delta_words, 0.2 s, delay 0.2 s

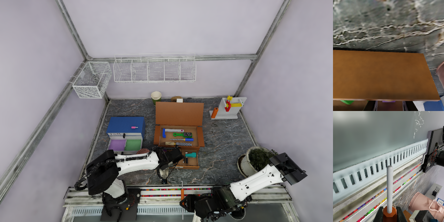R 76 821 69, -70 71 5, -71 -70 3, 14. L -21 832 294, -1 91 41, -100 0 -2, 30. Camera 888, -1 77 63, 100 1 0

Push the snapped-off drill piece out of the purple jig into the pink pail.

R right 0 close 14 L left 2 down 22 near 1 tipnear 2 close 1
